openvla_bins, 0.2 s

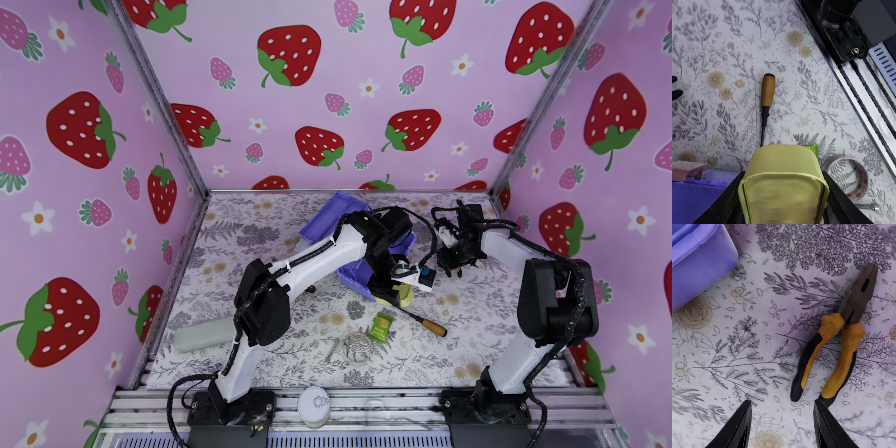R 340 114 942, -7 36 93, 93 -32 20, 45. L 158 171 760, 48 72 50, -45 69 -56, 55. Camera 877, 0 -63 -78

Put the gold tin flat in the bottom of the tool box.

115 156 95 109 115 97 127 131 91 159 134 145 105 109
